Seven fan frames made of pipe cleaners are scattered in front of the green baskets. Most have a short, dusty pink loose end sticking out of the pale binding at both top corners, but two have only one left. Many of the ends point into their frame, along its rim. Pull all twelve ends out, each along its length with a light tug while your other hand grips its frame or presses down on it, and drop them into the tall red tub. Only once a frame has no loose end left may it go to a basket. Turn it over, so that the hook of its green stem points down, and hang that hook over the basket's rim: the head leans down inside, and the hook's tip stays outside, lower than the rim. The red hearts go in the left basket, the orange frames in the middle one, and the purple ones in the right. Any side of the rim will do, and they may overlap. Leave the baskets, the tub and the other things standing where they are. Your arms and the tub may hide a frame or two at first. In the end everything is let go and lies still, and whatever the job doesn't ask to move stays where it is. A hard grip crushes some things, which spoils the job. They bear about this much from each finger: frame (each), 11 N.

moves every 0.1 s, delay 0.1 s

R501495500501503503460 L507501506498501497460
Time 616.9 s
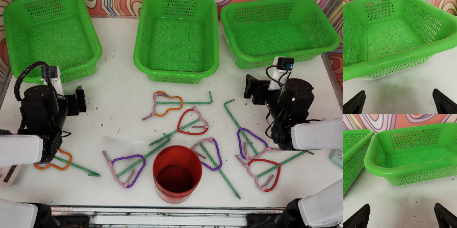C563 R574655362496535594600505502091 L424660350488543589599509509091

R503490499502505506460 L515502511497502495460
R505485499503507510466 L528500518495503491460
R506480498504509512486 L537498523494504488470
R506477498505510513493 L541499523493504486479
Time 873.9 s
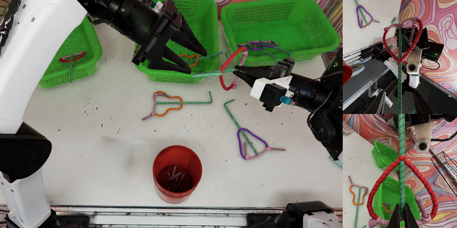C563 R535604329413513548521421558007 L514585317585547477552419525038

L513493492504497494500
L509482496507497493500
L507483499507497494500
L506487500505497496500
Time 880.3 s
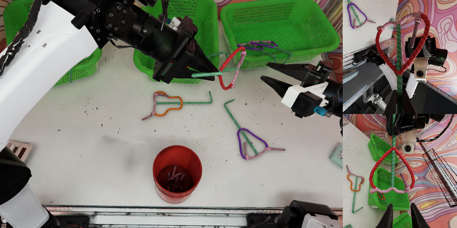C563 R549598324417512554520415549025 L522588314587544481548417526006

R499495487510503483500 L502499498502498502500
R500498489509505481500 L501498498503498502500
R500499490509506480500 L501498498503498501500
R497503495506505485500 L500496499503498501500
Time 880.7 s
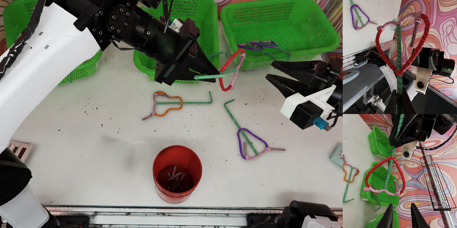C563 R548593321421517558506407536025 L523589314586547482550418527006

R495508500502504490500 L500495498
R494511504499503494500 L500494498
R494509505499503496500 L499493498
R494507505500503496500 L500493498
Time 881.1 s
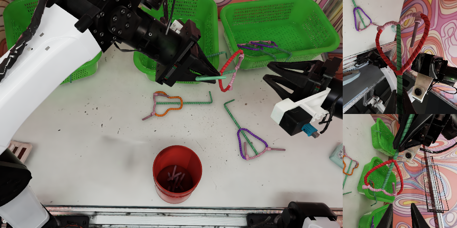C563 R546593320424522561498405531025 L523590314586549484551418527006

R494507506500502497500 L500496499
R494506507
R497505506 L501501501
R498505504 L501502501
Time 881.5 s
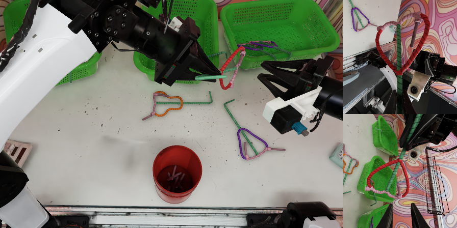C563 R544594321425523562495405530025 L523588313587548485550417525006

R500504502 L501502501
R499504501 L501502501
R499504500 L500502501
R499504500 L500502500
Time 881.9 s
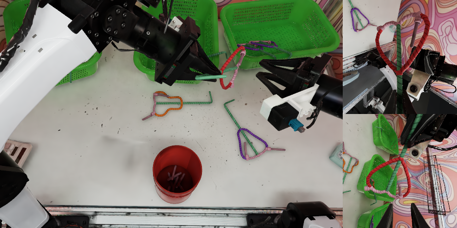C563 R544594322426524562495405531025 L523588313587548485550417525006

R499504500 L500502500
R499504500 L500502500
R500503499
hold
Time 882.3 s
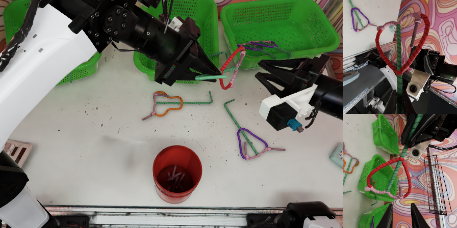C563 R544595322426525562495405532025 L523588313587548485550417525006

hold
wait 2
R495502503501500501500
R489504507503501502500
R486504510503501502500
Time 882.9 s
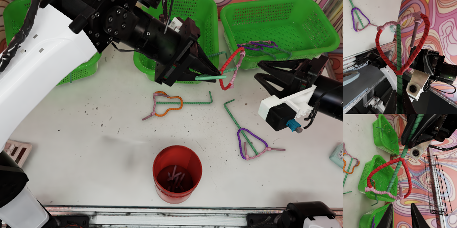C563 R543596322425524562495405532025 L523588313586548485550417526007

R487501512504502502500
R493496512504503501500
R494497512503502501500
R495498511
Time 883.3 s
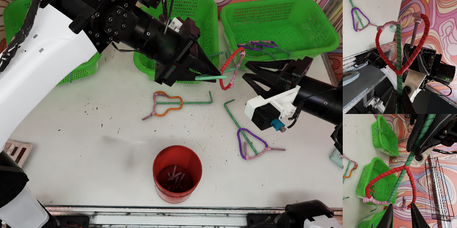C563 R538598324425522562496405530025 L523588313586548485550417526007

R495499509
R494500508
R494500508
R495500508
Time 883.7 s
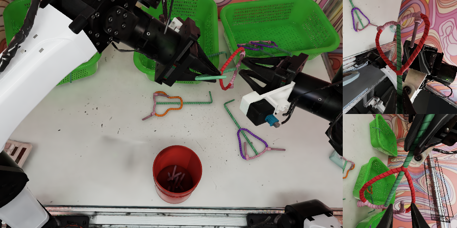C563 R537598326425522562497404529025 L523588313586548485550417526007

R496501508
R496500507
R497499505
R498499504
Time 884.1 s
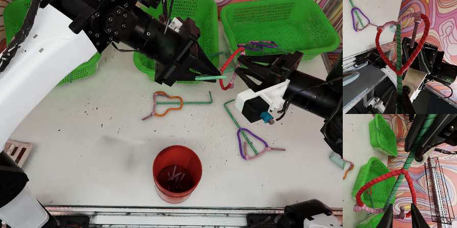C563 R535598328425522563497404529025 L523588313586548485550417526007

R500499504
R499499503
R499500503
R499499503
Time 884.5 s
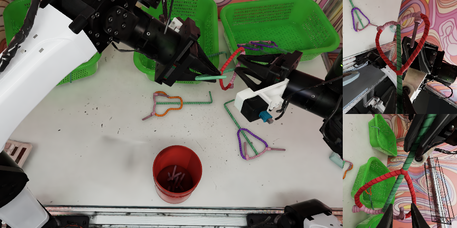C563 R535598328425521563497404529025 L523588313586548485550417526007

R500500502
hold
hold
hold
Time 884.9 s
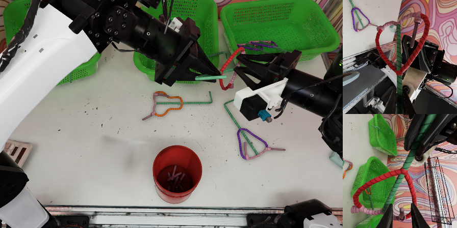C563 R535598329425521563497404529025 L523588313586548485550417526007

hold
hold
R500499500500500500481
R500499500500500500481
R500499500500500500491
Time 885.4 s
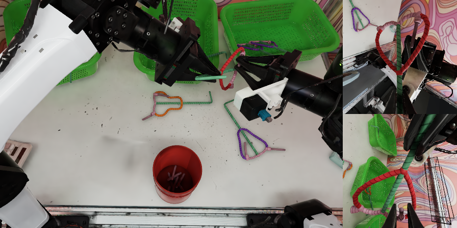C563 R535598329425521563497404529010 L523588313586548485550417525007

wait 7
R498498496
R497496491
R496493485
R495489478
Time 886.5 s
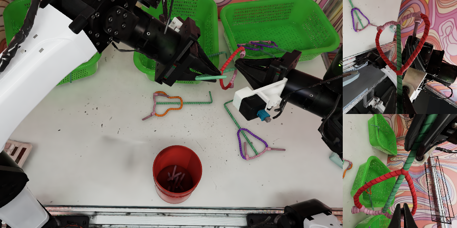C563 R535598329427522564497404529005 L523588313587548485550417525007

R494487474
R493484473501496501500 L500501504
R491482473501494502500 L501501505502498501500
R490482477502493503500 L500501508503497501500
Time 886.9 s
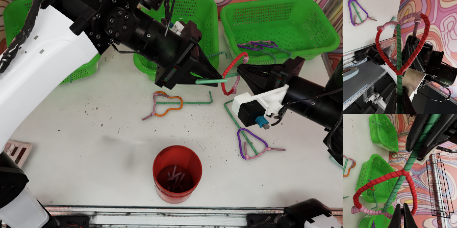C563 R536598325431525568497405531005 L523588310586546480550418526007

R489481476502492503500 L500502510503497501500
R488480475503491504500 L500502511503497501500
R487479474503490504500 L500502511504497501500
R487477473504489504500 L500502512504496501500
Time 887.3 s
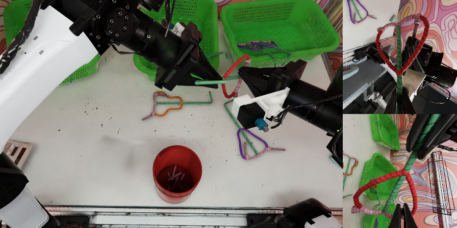C563 R536598323433527569497406534005 L523587309586546479550418527007

R486475472505488504500 L501502512504496501500
R485475472505488504500 L501502513504496501500
R485476474505488505500 L501504514504496501500
R484477476505487505500 L502505514504496502500
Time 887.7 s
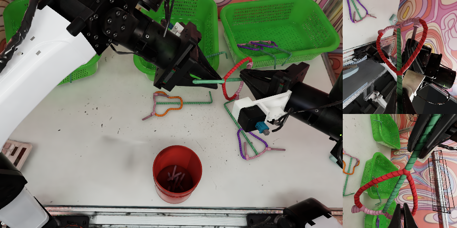C563 R536597322434528570497406534005 L523587309586546479550418527007

R484477477505487505500 L502505515504496501500
R484477478506486505500 L502505515504496501500
R484477478506486505500 L502505515504496501500
R484477478506486505500 L502505515504496501500
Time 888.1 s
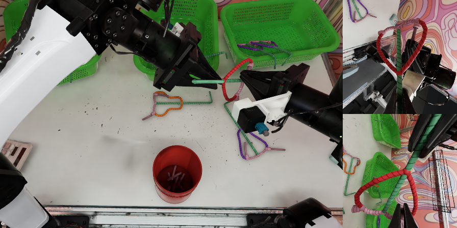C563 R536597321435528570497406535005 L523587309586546479550418527007

R484477478506486505500 L502505515504496501500
R484478479506486505500 L502505515504496501500
R484479479505487505500 L503506516504496502500
R485479480505487505500 L503507516504496502500
R485479480505487505500 L503507516504496502500
